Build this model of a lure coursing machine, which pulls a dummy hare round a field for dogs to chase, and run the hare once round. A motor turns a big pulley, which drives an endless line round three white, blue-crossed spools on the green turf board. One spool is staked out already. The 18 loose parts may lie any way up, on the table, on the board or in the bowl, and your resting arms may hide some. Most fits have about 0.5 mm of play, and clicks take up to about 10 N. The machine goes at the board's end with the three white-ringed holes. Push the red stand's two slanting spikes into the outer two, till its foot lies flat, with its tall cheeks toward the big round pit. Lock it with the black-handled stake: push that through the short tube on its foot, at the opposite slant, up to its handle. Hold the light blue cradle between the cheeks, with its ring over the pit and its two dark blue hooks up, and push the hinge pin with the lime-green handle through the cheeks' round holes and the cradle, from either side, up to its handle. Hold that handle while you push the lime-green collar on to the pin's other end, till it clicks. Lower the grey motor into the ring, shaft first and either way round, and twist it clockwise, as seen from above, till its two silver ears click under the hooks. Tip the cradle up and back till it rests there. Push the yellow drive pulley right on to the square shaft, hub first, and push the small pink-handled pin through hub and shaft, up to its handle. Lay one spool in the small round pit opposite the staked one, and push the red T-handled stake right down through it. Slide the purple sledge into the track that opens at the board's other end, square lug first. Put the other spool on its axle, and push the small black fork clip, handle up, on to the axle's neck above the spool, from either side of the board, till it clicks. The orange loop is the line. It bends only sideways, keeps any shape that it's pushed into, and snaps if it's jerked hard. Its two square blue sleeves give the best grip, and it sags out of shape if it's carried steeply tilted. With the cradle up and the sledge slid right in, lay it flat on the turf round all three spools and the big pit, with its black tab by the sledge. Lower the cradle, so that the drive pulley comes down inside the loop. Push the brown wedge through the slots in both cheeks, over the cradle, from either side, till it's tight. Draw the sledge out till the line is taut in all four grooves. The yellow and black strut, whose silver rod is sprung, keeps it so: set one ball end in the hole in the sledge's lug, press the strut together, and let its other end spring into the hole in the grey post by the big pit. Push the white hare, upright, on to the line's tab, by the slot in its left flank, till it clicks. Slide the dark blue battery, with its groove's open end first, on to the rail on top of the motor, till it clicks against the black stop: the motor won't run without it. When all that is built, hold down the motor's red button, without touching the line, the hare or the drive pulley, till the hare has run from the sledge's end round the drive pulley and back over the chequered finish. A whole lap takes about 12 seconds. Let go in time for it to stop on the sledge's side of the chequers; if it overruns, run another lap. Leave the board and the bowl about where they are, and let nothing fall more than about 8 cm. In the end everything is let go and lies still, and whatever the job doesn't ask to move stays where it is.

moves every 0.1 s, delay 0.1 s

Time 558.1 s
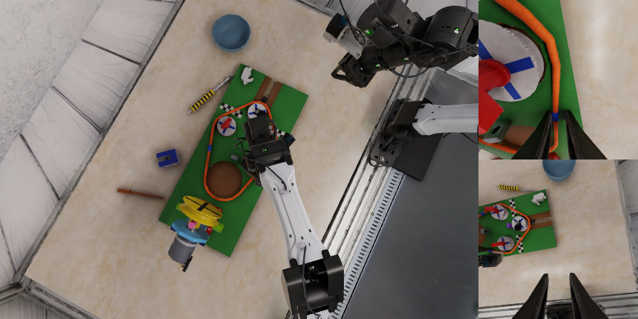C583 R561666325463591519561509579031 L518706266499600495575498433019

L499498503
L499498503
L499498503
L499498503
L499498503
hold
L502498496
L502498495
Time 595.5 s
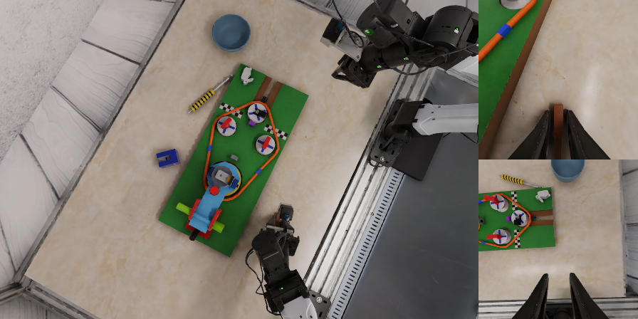C583 R561666325463591519551503586031 L531711234513578561598499480023

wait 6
R494504489500492501500 L497490488498499499500
R489508478500484501500 L494481477496498498500
R490508480499484501500 L494481479497498498500
R491511479499484501500 L491474482500496500500
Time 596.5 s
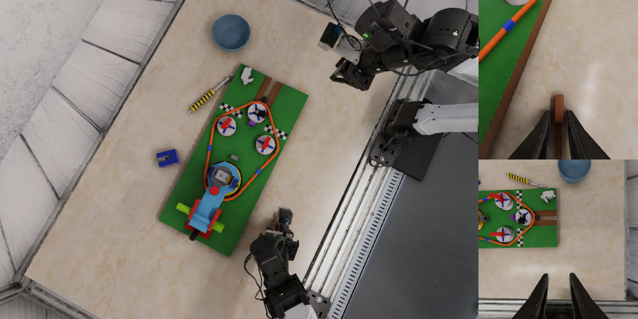C583 R559666322461591516545503589031 L529708230511579560598500482023

R493512479499484500500 L490473482501495500500
R492514475499482500500 L485466480503493501500
R494511480499486500500 L488472488503495501500
R494512481499486501500 L487473489503494501500
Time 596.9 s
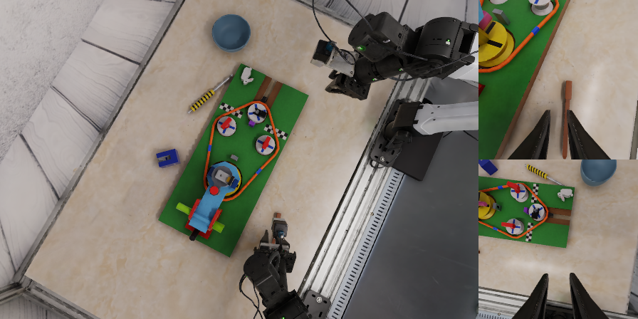C583 R556668316459591509530504595031 L524700224504578562599503490023

R493512479499485501500 L485474487503492501500
R493514474498482501500 L478466484505488503500
R495511480499486501500 L484471491506492503500
R494512480499486501500 L483471491505491504500
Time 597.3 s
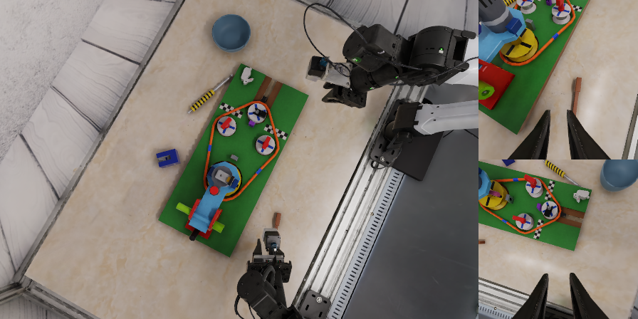C583 R554670311457590503517505598031 L518692220495576565600506500023

R493513478499484501500 L480472489504490504500
R492514474498482501500 L474466487506487505500
R492516472498481500500 L470461486507485507500
R492517472498481500500 L471462485506485507500
